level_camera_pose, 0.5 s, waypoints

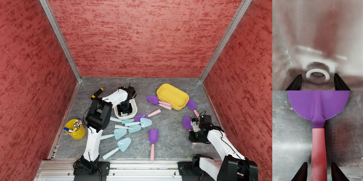R 395 865 297, 0 98 18, 100 0 0, 35. L -73 863 472, -8 99 -7, 97 10 24, 51. Camera 887, 1 78 63, 100 -2 0
R599716324500598518600500500035 L482716368492599493597510524051

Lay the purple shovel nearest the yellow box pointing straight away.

R597697328501598521600497508036 L479692372497600502598502520052
